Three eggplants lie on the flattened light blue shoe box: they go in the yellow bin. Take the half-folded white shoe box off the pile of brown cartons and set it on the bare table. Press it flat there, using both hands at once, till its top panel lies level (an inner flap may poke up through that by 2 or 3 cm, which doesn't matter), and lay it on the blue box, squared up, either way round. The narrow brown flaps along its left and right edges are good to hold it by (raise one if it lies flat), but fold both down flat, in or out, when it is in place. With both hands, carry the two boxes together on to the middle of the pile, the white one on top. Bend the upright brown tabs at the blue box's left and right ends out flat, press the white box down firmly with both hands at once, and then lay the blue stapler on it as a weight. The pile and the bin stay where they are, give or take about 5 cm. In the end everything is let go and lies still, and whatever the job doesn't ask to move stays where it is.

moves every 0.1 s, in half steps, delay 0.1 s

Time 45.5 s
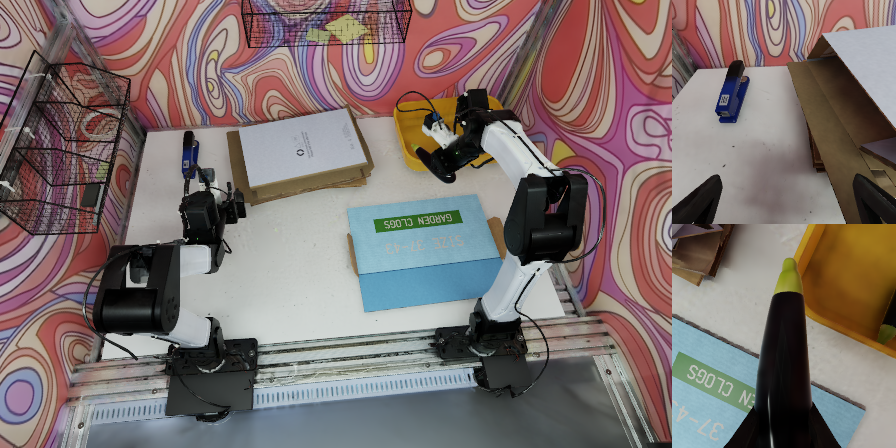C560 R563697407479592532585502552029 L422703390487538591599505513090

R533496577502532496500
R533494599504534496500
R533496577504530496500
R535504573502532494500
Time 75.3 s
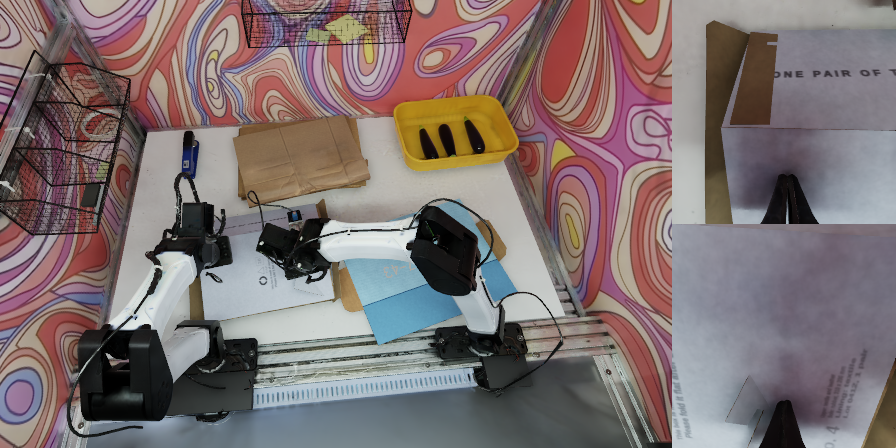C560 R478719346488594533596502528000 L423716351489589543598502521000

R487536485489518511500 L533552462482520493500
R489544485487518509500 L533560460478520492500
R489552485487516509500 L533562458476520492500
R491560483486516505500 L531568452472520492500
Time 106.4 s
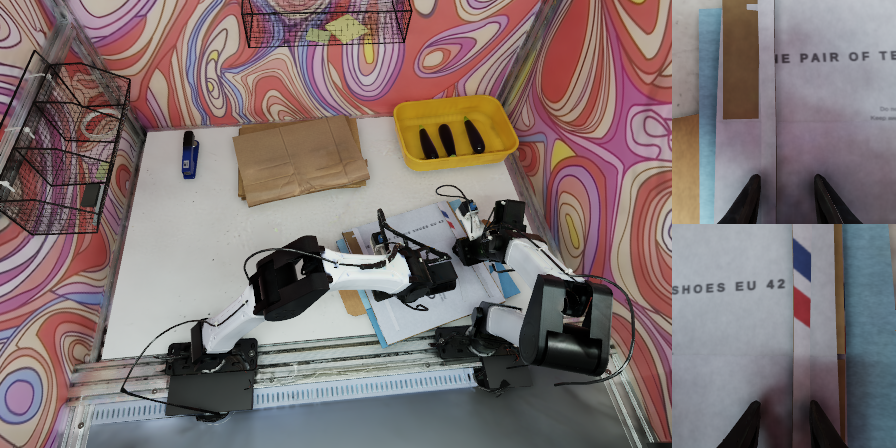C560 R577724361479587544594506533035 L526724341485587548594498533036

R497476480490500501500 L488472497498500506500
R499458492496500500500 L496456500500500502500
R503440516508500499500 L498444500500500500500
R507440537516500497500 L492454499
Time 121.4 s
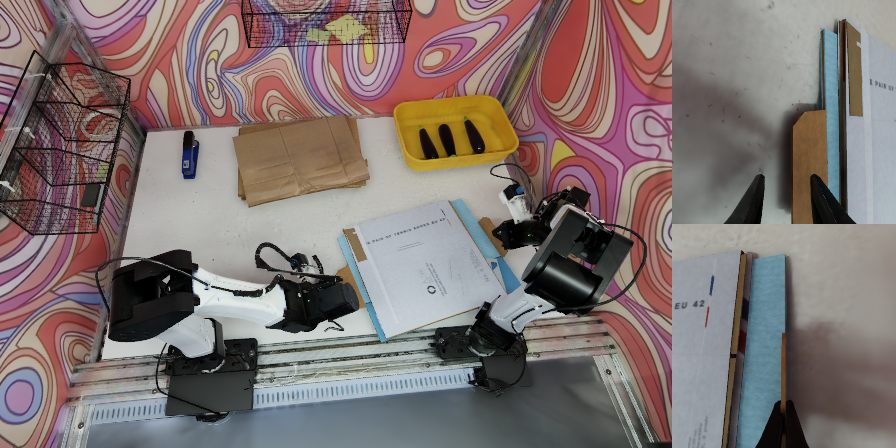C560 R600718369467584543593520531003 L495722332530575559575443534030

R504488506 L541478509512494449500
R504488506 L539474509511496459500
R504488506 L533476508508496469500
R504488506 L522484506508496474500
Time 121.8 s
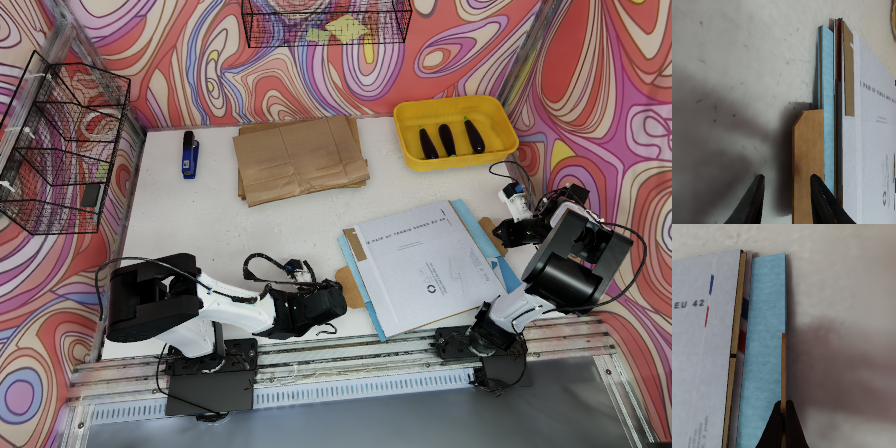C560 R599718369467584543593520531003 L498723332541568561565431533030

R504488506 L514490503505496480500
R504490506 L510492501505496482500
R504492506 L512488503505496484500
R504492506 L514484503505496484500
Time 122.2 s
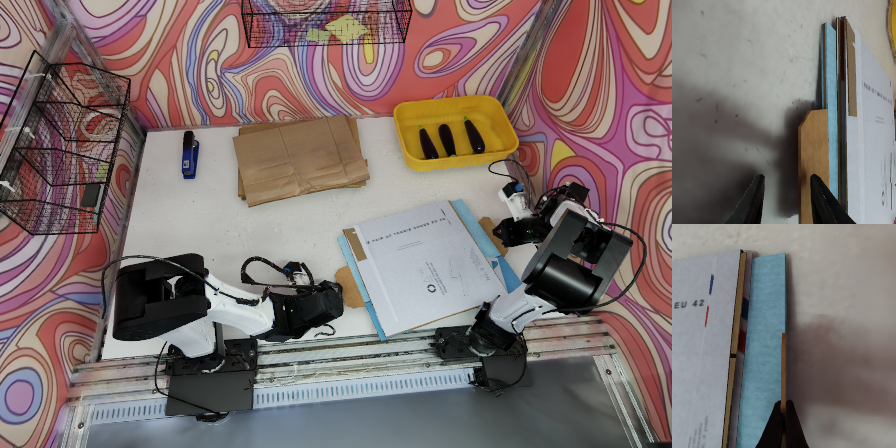C560 R599717369468585542593520531003 L497725332542566562563429533030

R504494506 L514480505505496486500
R504494506 L514480505505496486500
R503496508 L512482505505496488500
R503496508 L510482503505496488500
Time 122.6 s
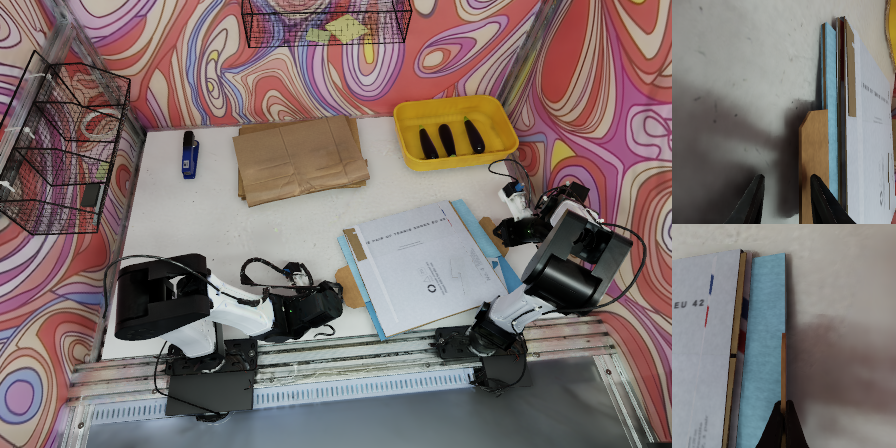C560 R599717369468585541593520531003 L498724332544565562561428533030

R503496508 L508484503505496490500
R504496506 L506490502502498494500
R504496506 L504492502
R504498506 L502494500
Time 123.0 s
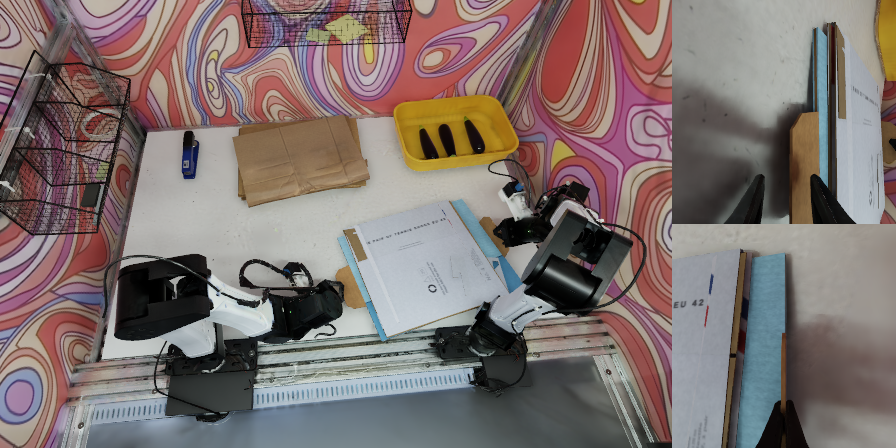C560 R600717369469585541593519531003 L499723333545563564558425533030

R504496506 L502496500
R502496506
R502498504
R502498504
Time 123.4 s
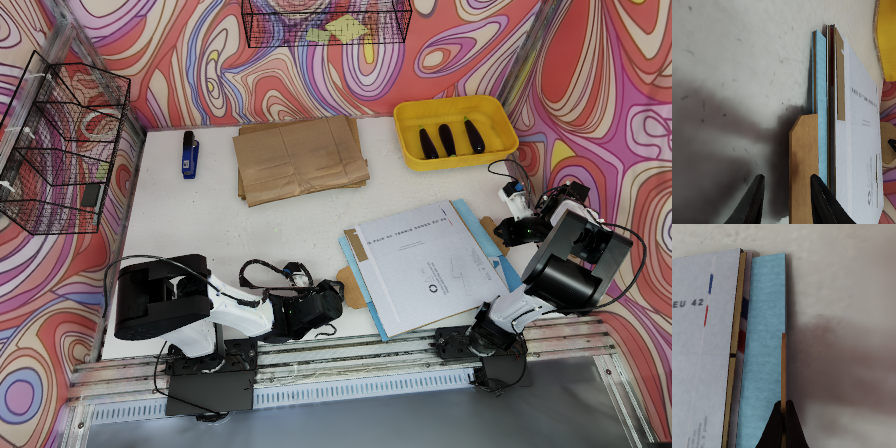C560 R600717369469585542593518532003 L499723333545562564558425533030

hold
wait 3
L510502503
L518504505
L518504505
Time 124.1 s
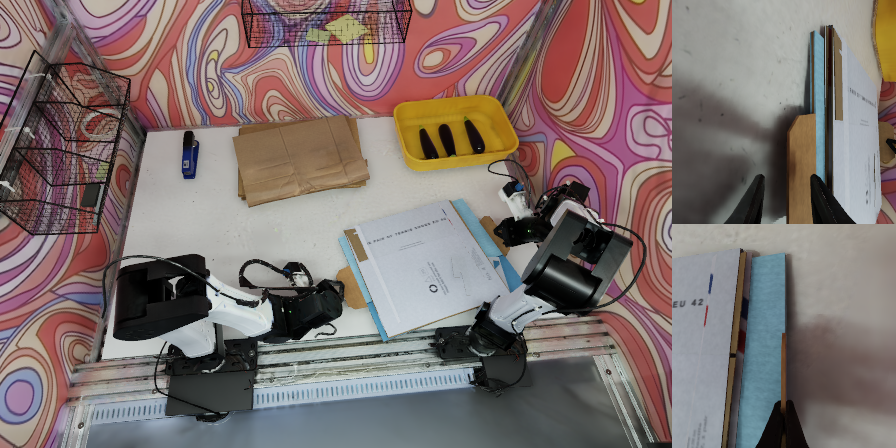C560 R600717369469585542593518532003 L499723333545562564557425533030

L522506506
L522504506
L524504506
L524502506
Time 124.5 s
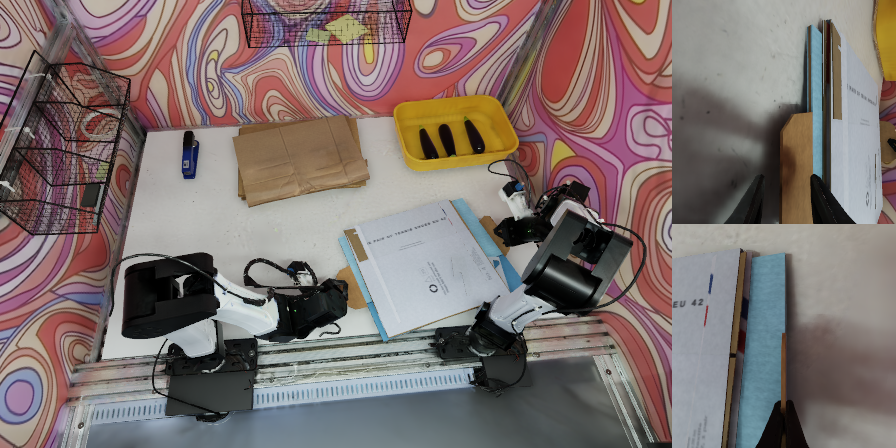C560 R600717369469585542593518532003 L502723333545562564558425533030

L524504506
L524504508
L520504505
L514504505
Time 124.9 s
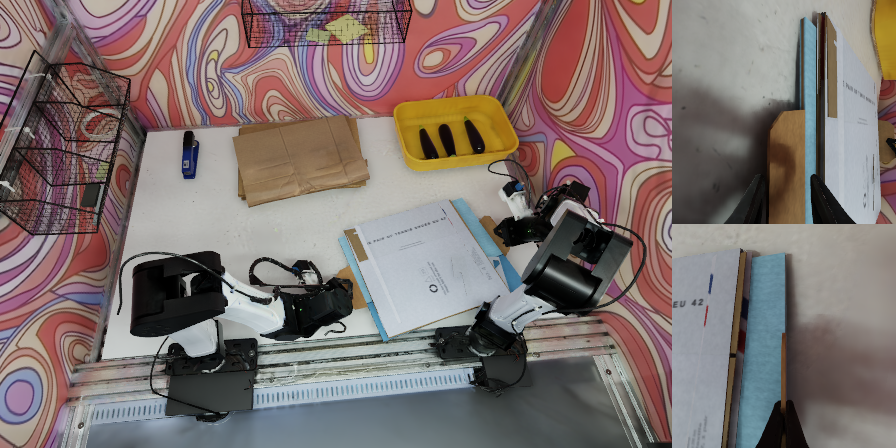C560 R600717369469585542593518532003 L504723334545562564557425533030

L510504505
L510502503
L510502503
L510502505
L508502503
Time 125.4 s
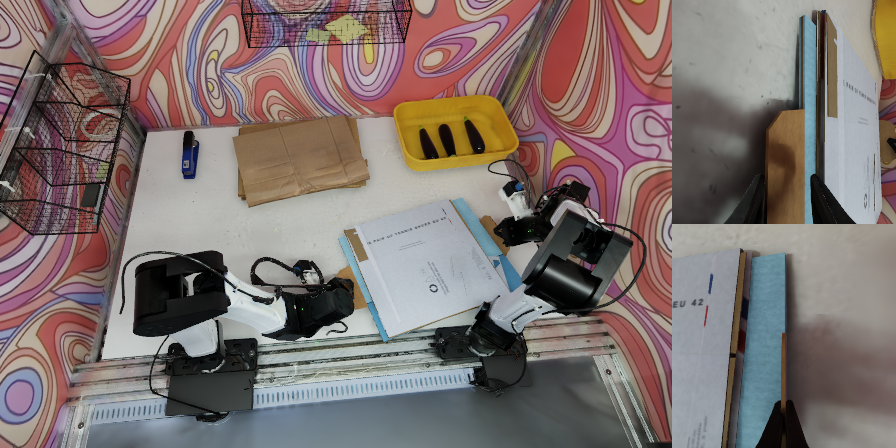C560 R600717370469585542593518532003 L505723334545562564558425533030

L506500502
L506500500
L504498500
L504498500
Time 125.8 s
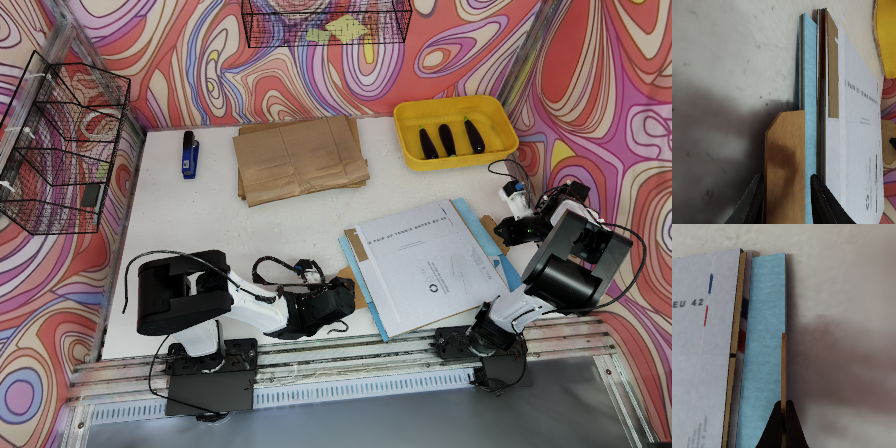C560 R600717370469585543593517532003 L505724335545563564558426532030

hold
hold
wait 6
L500496500500500502479
L498492498500500504479
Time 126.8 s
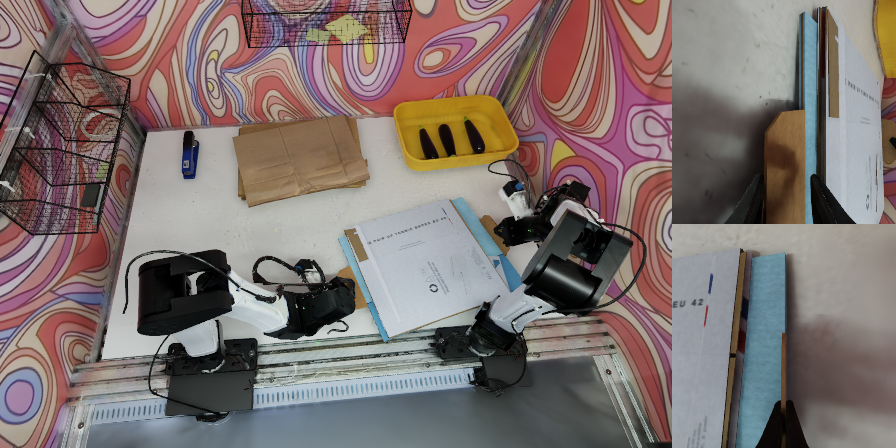C560 R600717370469585543593517533003 L505724335545563564558426532021

L502484500500500502489
L500480500500500502500
L500482500500500500500
L502486502
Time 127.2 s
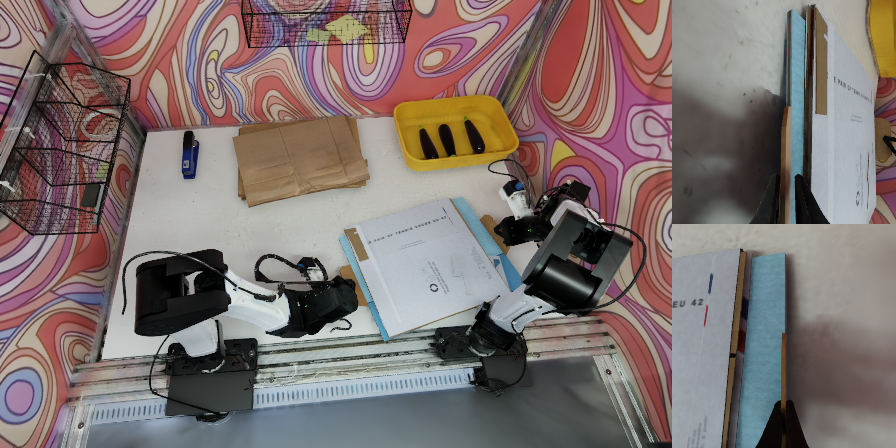C560 R600717370469585543593517533003 L507720335546561564557424532009

L502498502
L504504502
L502506502
L500508502
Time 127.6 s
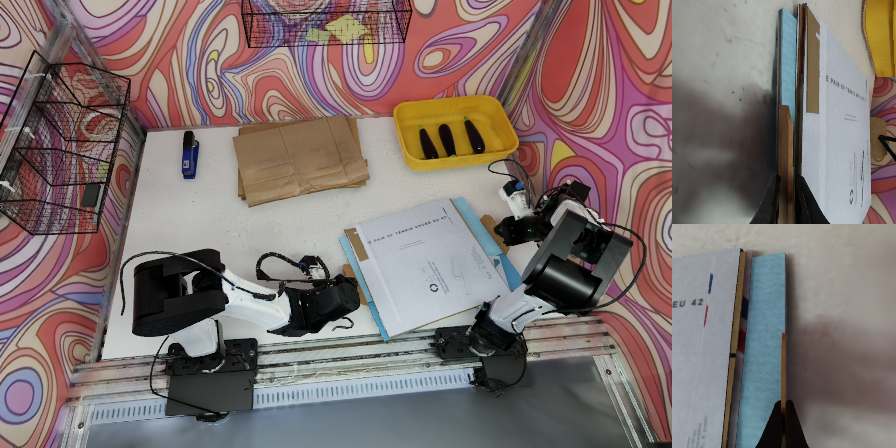C560 R600717370469585543593517533003 L508720335546561564557424532009

L498506502
L496506500
L496506500
L496506500
L496506500
L496504500
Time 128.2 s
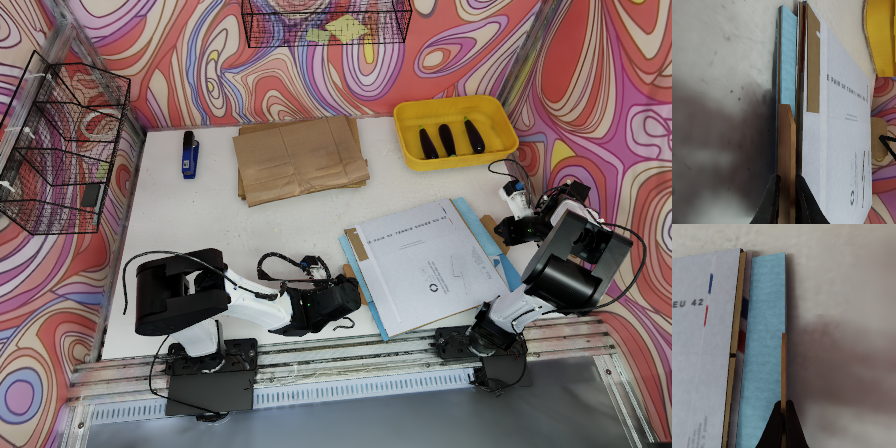C560 R600717370469585543593517532003 L509720335546562564557424532009

L496504500500500504491
L496504500500500504491
R496500500
R496500500 L502496502
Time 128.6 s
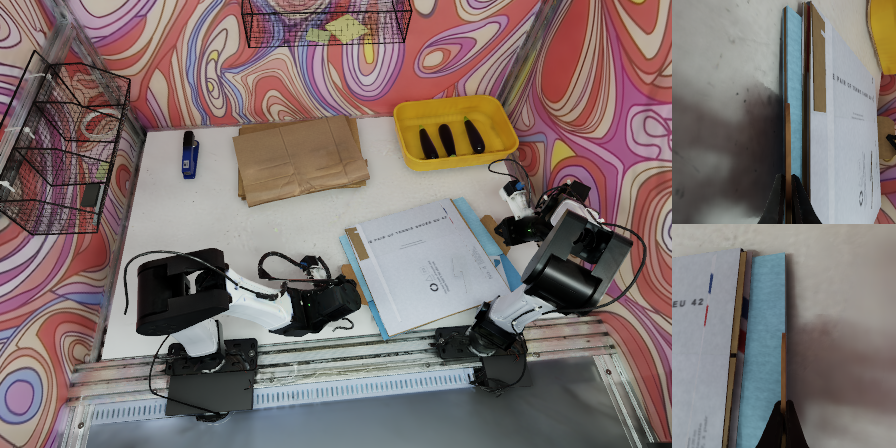C560 R601717370470585543593517532003 L508721335545563563560426531003

L502496502
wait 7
R494486504514500507498 L488488505508500507498
R489472511527502512498 L475478508515502519498
R479462515529502512498 L467460516515504521498
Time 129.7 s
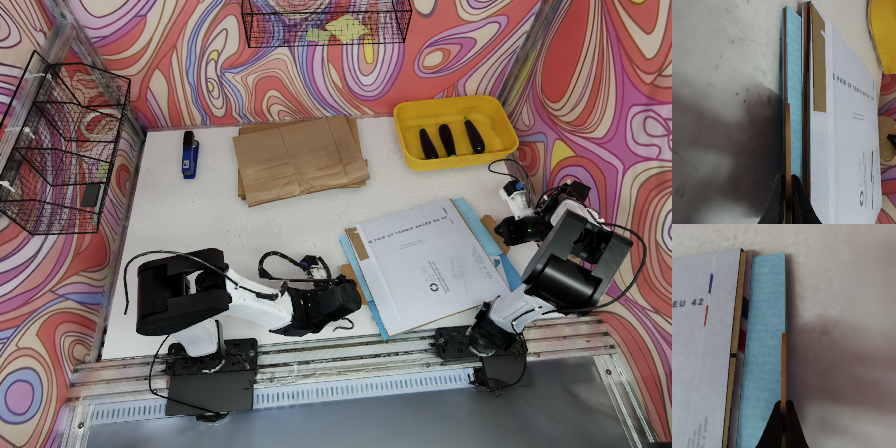C560 R600717369468584543593519531003 L507721335544564563562428530003

R474448522529502508498 L464442526517506517498
R467430538526500504498 L463424539515504509498
R462422549522500502498 L459420547514502505498
R454418553520500501498 L454424549510500505498
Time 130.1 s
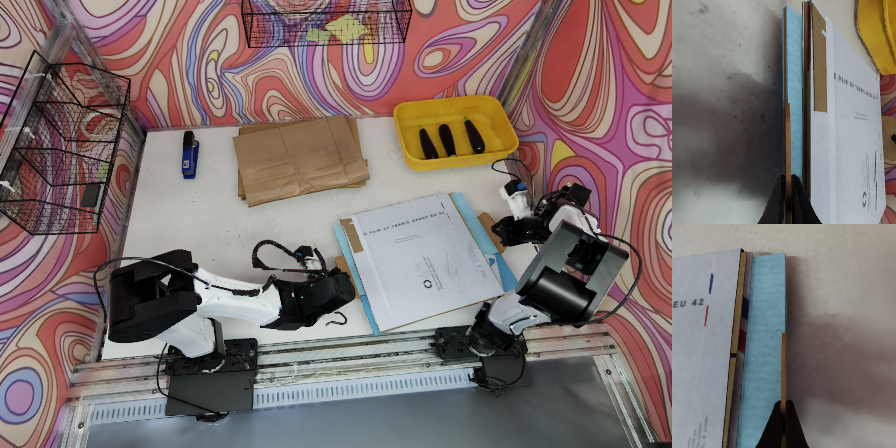C560 R595711371466581549593521530003 L502712339542563565567430525003

R454412555520500501498 L456420551510498503498
R471432540516502499498 L471442536508500501498
R486452527514500499498 L486464521
R497470516512500499498 L497482510
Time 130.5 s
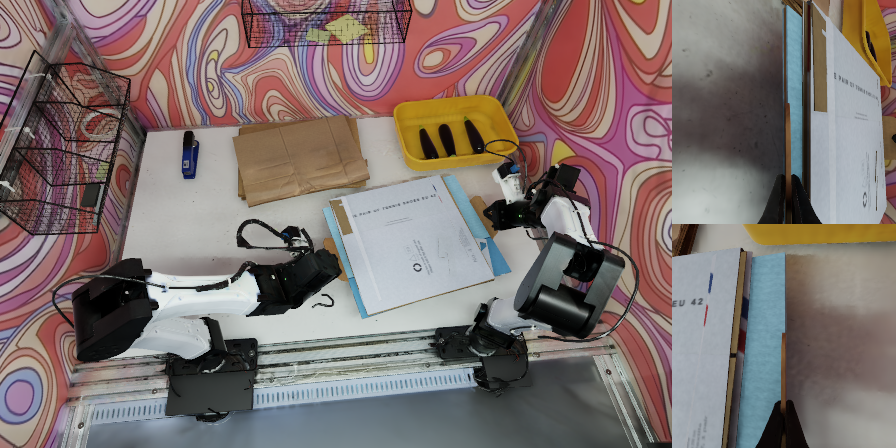C560 R590704376466579551593521530003 L496704345541562567568431523003

R499476514512500497498 L502484506
R501474516512498497498 L503482508504498496498
R501474516514498497498 L503480508506498494498
R501476516514498497498 L503480508506498494498
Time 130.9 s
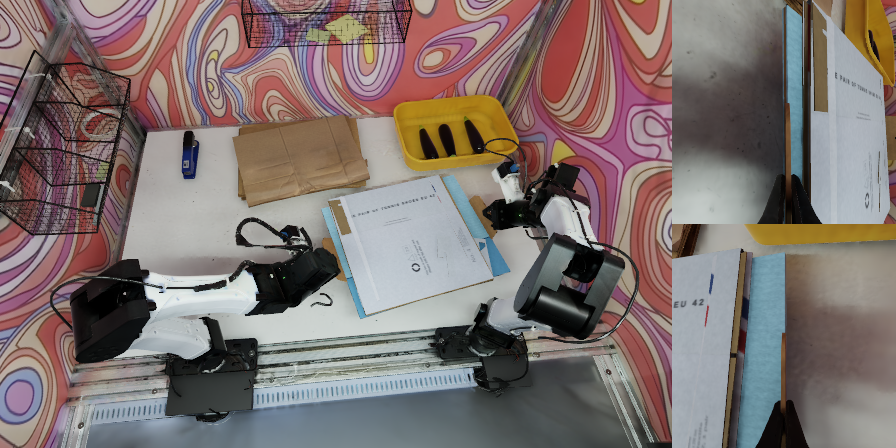C560 R590704375466579551593521530003 L496705345540563566569432523003

R501478516512498497498 L503482508504498494498
R501482516510498497498 L504484506504498494498
R501486514510498499498 L504488506502498494498
R501490512508498499498 L504490504502498494498
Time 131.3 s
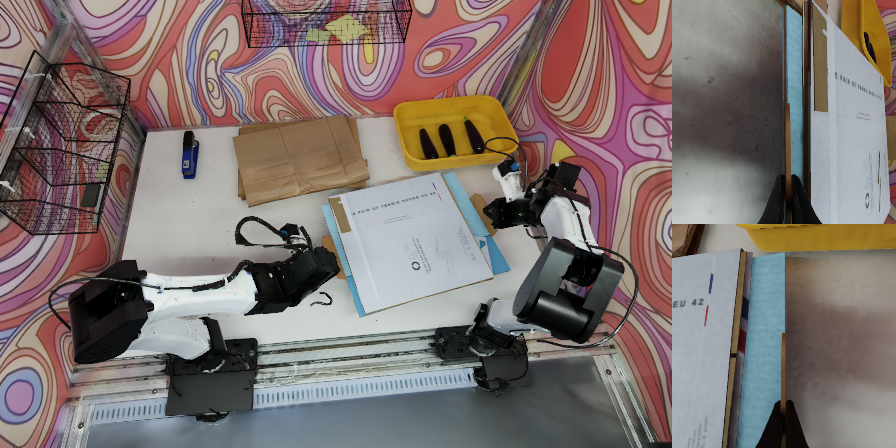C560 R590702376466578553593520530003 L496703345540562567569431522003

R503492510506498498498 L504494502
R501494508 L504496500
R500496506
R500498504
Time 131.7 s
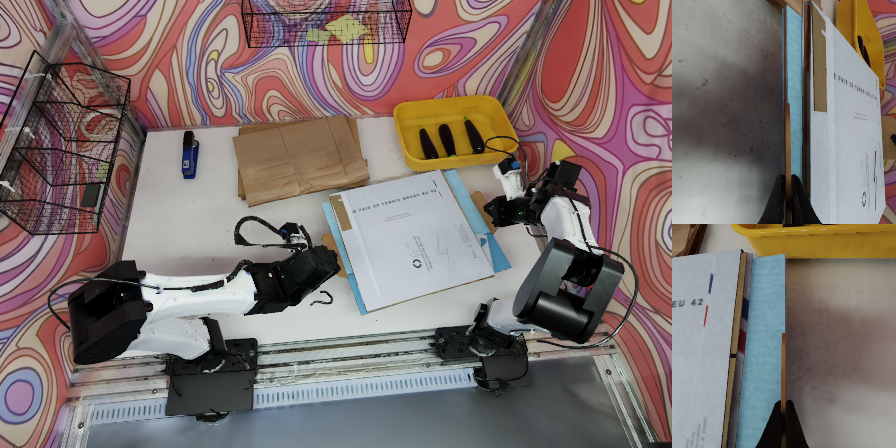C560 R590701377467577554593518531003 L496702346541560568568429521003

hold
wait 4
L500504498
hold
hold
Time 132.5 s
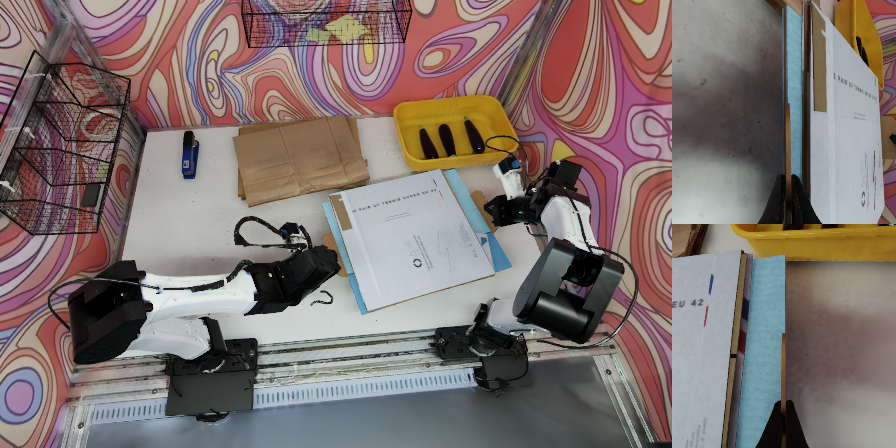C560 R590701377467577555593518531003 L496702346541560568567429522003

hold
hold
R481496517502504494498 L471502510494504506498
R463488535503510488498 L443500518489508511498
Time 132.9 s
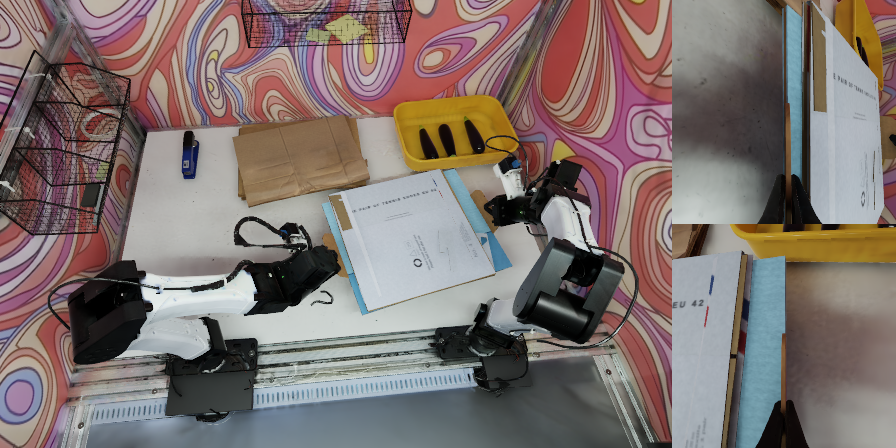C560 R589700378467576555593518532003 L496702346541560568567429522003

R468490530503510488498 L445500514489508511498
R464488524501512492498 L441500516491512513498
R461486519499514492498 L436506520491512517498
R450484523499514492498 L428508523491514519498
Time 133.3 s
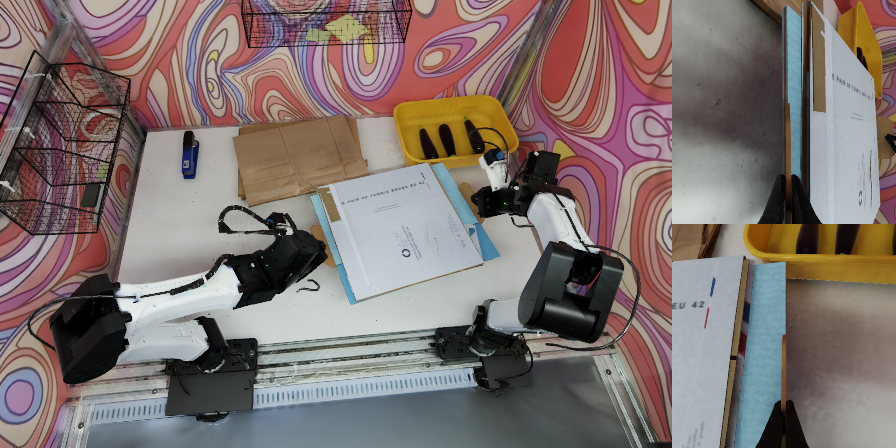C560 R580699384468576556593516532003 L487698351541563566567430525003

R444478526498514494498 L424500525495514520498
R442480526498514496498 L426494529495514520498
R446482526498514496498 L430492529497514518498
R446490530498512496498 L431490533497514518498
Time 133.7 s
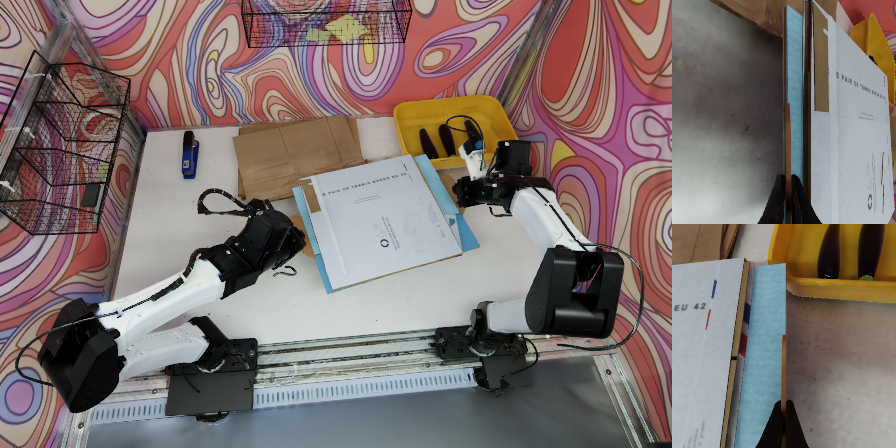C560 R568694389469575558594516531003 L474696358538566565571434526003

R444496532496512498498 L431492537497512516498
R444498532496512496498 L433490539497512516498
R443498536496512496498 L436492548497514514498
R445500538494512498498 L440496552497516514498
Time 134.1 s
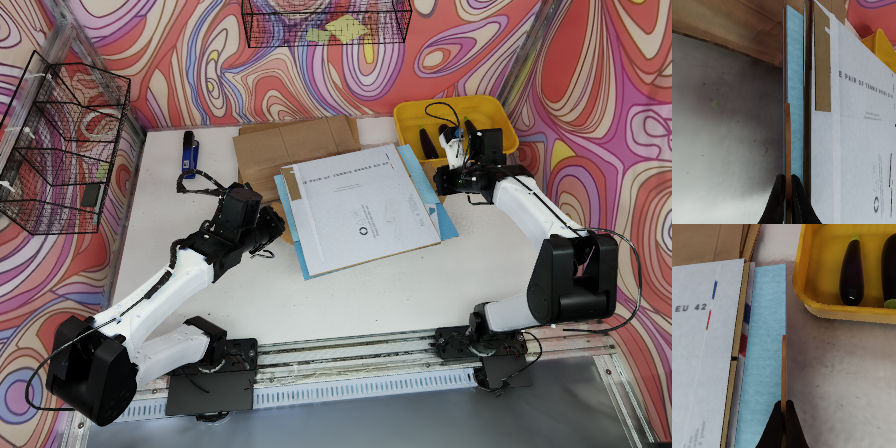C560 R556692395468575558594517530003 L463693365535569563575438526003

R449502536494512498498 L446498552497516512498
R451506539494510498498 L450500555499514510498
R453508539494510498498 L452500559499514510498
R453510541494510498498 L453500563499514508498
